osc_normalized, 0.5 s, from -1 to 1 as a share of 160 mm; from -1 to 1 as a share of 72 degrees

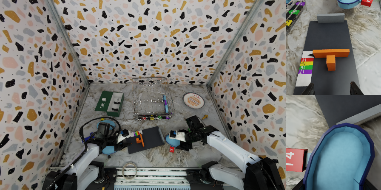R 172 -163 71, 6 48 -88, 99 -14 -1, 68. L 174 144 89, 21 -83 -52, -97 -25 1, 46. Camera -110 67 870, 64 -1 -77, 1 -100 2

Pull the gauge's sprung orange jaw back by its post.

[0.172, 0.692, -0.037, -0.001, -0.009, 0.243, -0.19, 0.000, 0.000, 0.000, 0.000, 0.000, 0.000, -0.01]
